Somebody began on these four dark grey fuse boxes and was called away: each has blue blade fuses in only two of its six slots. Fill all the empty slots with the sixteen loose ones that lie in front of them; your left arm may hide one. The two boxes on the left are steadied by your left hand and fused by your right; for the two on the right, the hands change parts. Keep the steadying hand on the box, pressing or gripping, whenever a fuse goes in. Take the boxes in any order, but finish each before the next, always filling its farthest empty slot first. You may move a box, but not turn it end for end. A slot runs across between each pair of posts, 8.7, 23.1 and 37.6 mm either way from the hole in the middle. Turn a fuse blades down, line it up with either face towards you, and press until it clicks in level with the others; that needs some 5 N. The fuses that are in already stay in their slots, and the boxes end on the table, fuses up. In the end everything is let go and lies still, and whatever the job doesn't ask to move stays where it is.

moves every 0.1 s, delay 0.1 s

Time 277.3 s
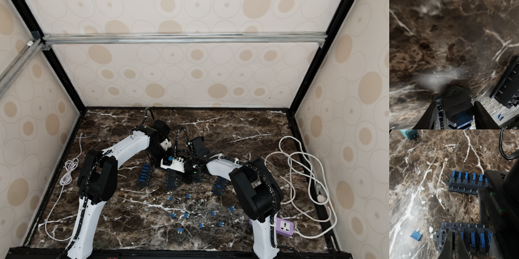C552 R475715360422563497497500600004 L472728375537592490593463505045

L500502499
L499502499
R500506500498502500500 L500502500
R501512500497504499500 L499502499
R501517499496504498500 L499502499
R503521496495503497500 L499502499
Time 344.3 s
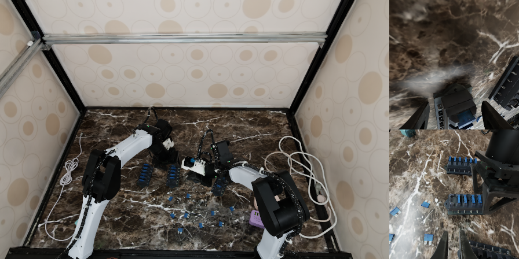C552 R494711358420560508507497600015 L474728376537592487593463502064

R511491517473505506500 L490462505
R512492517464506508500 L490450509503500498500
R512492514458507509500 L492440514505501496500
R512490511455507511500 L493435514506501495500
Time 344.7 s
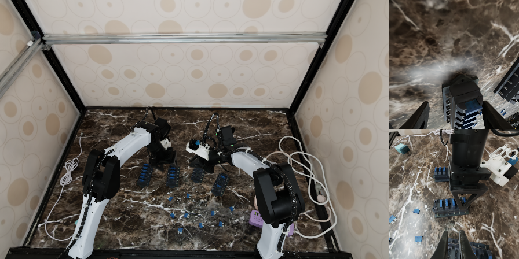C552 R497703370417556506514511598015 L470725375532593483595468503064

R509491505457506511500 L494440509507503495500
R508493501460506511500 L495447502506506496500
R504500493467504509500 L498458490510518498500
R502504490473502507500 L502462485515530499500
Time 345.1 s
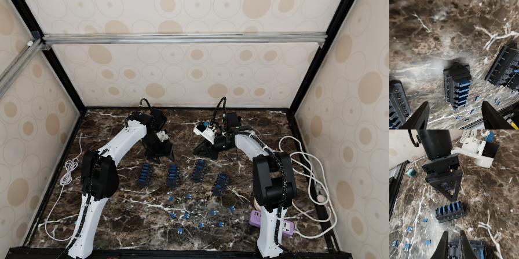C552 R501698378412548498519539590015 L467715376532593483595468500064

R500507488480501504500 L506470473520545500500
R499508489484500503500 L510468465525557500500
R499508490487500502500 L516463463529567498500
R499508491489499502500 L520461469532572495500
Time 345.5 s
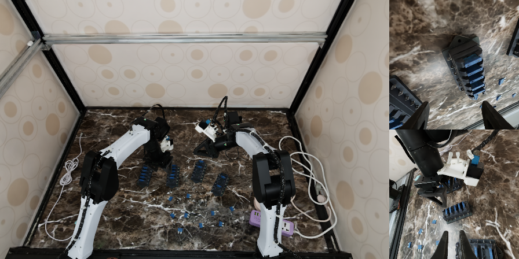C552 R501697377411545494520550584015 L465719364517595475588474461064

R499509493490499502500 L519465475530574494500
R499509493491499502500 L516471476528574495500
R500509493492500502500 L516474479524572495500
R500506495495500501500 L517476479522570495500
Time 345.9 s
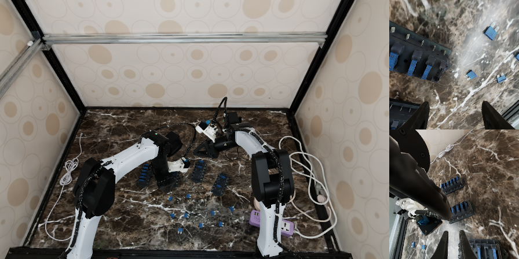C552 R501698377410544492519554582015 L467719349500598482539483409064

R500502496497500501500 L518476489519557494500
R501503497 L517477496517545493500
R501504498 L516478507514528491500
R501504498 L515480511512516490500
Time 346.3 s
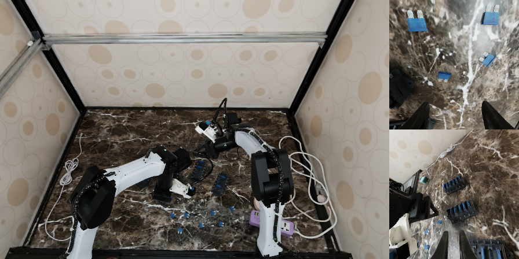C552 R501698376410542490518557580015 L468722340489599490485489402064

R500504499 L515480513511508489500
R500503499 L516480513510504489500
L516479513509502489500
L517477513509502488500
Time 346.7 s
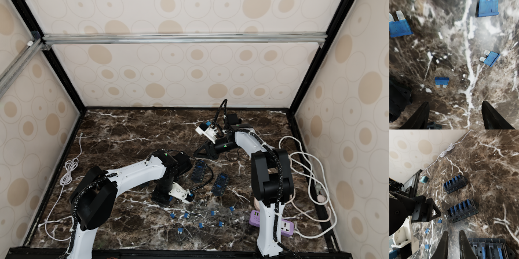C552 R501699375410542490518558580015 L468725340488599493476491403064

L516476512508501489500
L515474511508501489500
L516473511508501489500
L516472511508501489500
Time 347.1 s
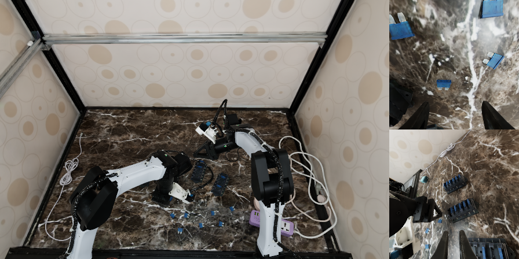C552 R501699375410542490518558580015 L468726340489599494475492403064

L515472510508501490500
L514473510507501490500
L512477508505500492500
L509484505503500494500
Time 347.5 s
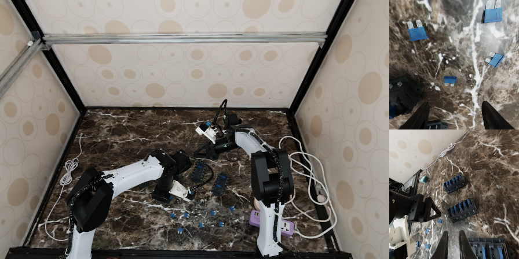C552 R501699375410542490518558579015 L470722342494600499474497403064

L507492503501500497500
L503497501
hold
hold
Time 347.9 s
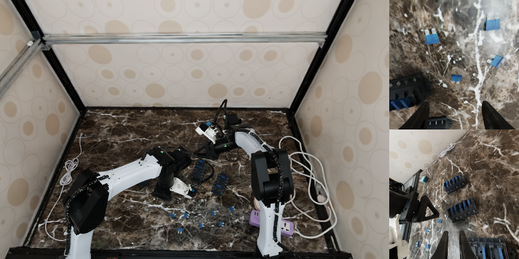C552 R501699375410542490518558579015 L472719343498600501474501403064

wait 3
L499501499
L499502498
L499502498
L498502499
L498502499
L498505499500501500494
L498508500501503499494
L498515501501506499489
